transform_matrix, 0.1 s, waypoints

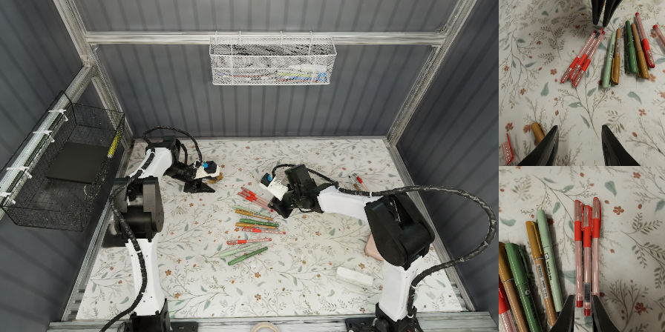R 391 -25 45, 36 53 -77, 83 -56 0, 18. L 445 184 92, 5 -75 -66, -98 9 -17, 45. Camera -134 61 877, 64 -1 -77, -2 -100 -1
right matrix: 0.431 0.826 0.364 0.391 0.632 -0.564 0.531 -0.025 0.644 0.001 -0.765 0.045; gripper: 0.018
left matrix: -0.190 -0.981 0.045 0.445 -0.655 0.092 -0.750 0.184 0.731 -0.172 -0.660 0.092; gripper: 0.045

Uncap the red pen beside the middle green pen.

right matrix: 0.413 0.831 0.374 0.395 0.633 -0.557 0.538 -0.012 0.655 0.015 -0.756 0.042
left matrix: -0.187 -0.981 0.044 0.445 -0.658 0.092 -0.747 0.184 0.729 -0.168 -0.663 0.092
